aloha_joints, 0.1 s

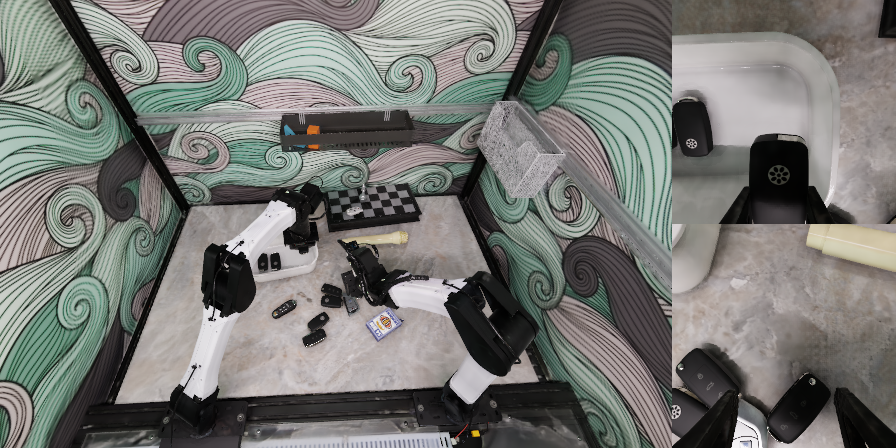R joints 37 97 48 -2 11 13, 347 -87 71, 62 21 -75, 33 -94 1, 63. L joints -29 139 132 -75 -6 -37, 448 74 101, 18 3 -98, 13 -99 0, 33. Camera -108 -21 856, 65 -1 -76, -4 -100 -2
[-0.498, 2.422, 2.297, -1.305, -0.110, -0.639, 0.35, 0.640, 1.684, 0.838, -0.042, 0.200, 0.232, 0.67]

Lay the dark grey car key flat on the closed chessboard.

[-0.467, 2.479, 2.396, -1.348, -0.123, -0.650, 0.24, 0.747, 1.575, 0.701, -0.006, 0.295, 0.343, 0.67]
